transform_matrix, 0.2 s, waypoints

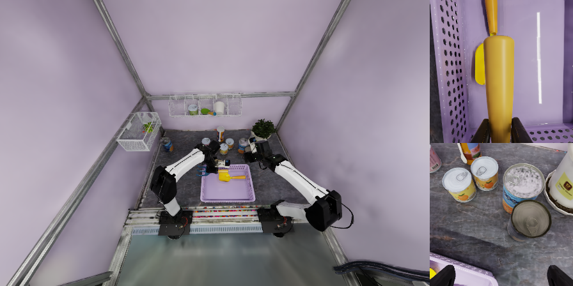R 338 -184 189, 68 17 -71, 25 -97 1, 88. L 243 51 137, -5 -32 -95, -100 6 3, 18. Camera -121 59 877, 63 -1 -77, -2 -100 -1
right matrix: 0.690 0.252 0.679 0.338 0.185 -0.968 0.171 -0.184 0.700 0.008 -0.714 0.189; gripper: 0.088
left matrix: -0.049 -0.997 -0.052 0.243 -0.946 0.063 -0.319 0.051 0.321 0.034 -0.946 0.137; gripper: 0.018

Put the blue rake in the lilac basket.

right matrix: 0.690 0.258 0.677 0.339 0.187 -0.966 0.178 -0.184 0.700 0.004 -0.715 0.189; gripper: 0.089
left matrix: -0.204 -0.975 -0.087 0.161 -0.921 0.221 -0.320 -0.022 0.331 0.015 -0.943 0.122; gripper: 0.003
